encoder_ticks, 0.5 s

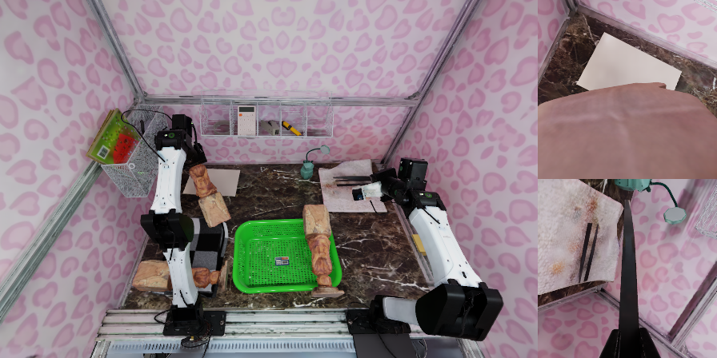R joints -7 75 72 -32 -10 -113, 397 -322 276, 81 8 -58, 53 33 78, 15. L joints 3 124 145 -81 -4 -20, 497 338 269, 50 9 -86, 37 -92 11, 52. Camera -119 52 889, 65 0 -76, -1 -100 -1
1966,2902,2864,1680,1931,760,15,2083,3454,3698,1130,2002,1821,52

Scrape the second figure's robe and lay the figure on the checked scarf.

1967,2903,2866,1679,1909,768,0,2107,3401,3622,1103,2183,2123,13
